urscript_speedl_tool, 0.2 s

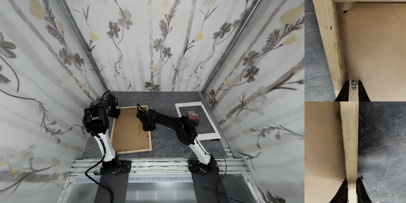R -19 776 314, 0 100 -1, 99 0 10, 14. L -331 776 440, 1 100 -2, 99 -1 10, 15. Camera 802, 1 77 63, 100 -1 0

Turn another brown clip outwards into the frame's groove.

speedl(in_tool([0.000, 0.000, 0.000, 0.00, 0.00, 0.00]), a=5) # right
rq_move(255) # right
speedl(in_tool([0.004, -0.001, 0.012, 0.00, 0.02, 0.15]), a=5) # left
rq_move(216) # left
